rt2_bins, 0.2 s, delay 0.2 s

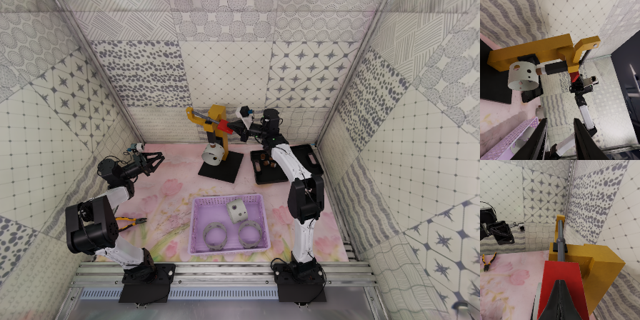R 504 -21 368, 33 94 -3, 94 -32 15, 0. L 399 284 280, 56 -82 7, -19 -5 98, 32. Camera -118 -60 895, 63 -1 -78, 0 -100 1

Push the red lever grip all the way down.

0 128 129 147 128 149 127 255 128 128 128 128 128 128 167
